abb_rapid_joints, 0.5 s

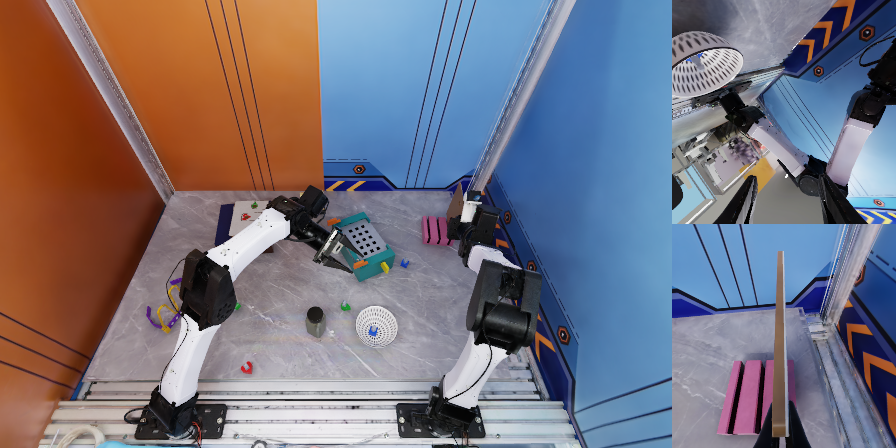R joints -18 107 66 13 -10 -6, 516 -445 143, 89 -10 -45, -12 -99 0, 5. L joints -35 132 125 -63 69 -74, 315 -104 210, -43 -83 -35, 61 -56 56, 44. Camera -134 -58 879, 65 0 -76, 0 -100 0
T_ROB_R: MoveAbsJ [-18.1,107.4,66.4,12.9,-10.5,-5.5], vmax, fine, tool0;
T_ROB_R: g_MoveTo 4.9;
T_ROB_L: MoveAbsJ [-35.0,132.0,124.8,-63.4,68.8,-73.5], vmax, fine, tool0;
T_ROB_L: g_MoveTo 43.5;

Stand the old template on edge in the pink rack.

T_ROB_R: MoveAbsJ [-18.1,109.6,64.1,18.9,-10.4,-5.6], vmax, fine, tool0;
T_ROB_R: g_MoveTo 0.1;
T_ROB_L: g_MoveTo 44.4;
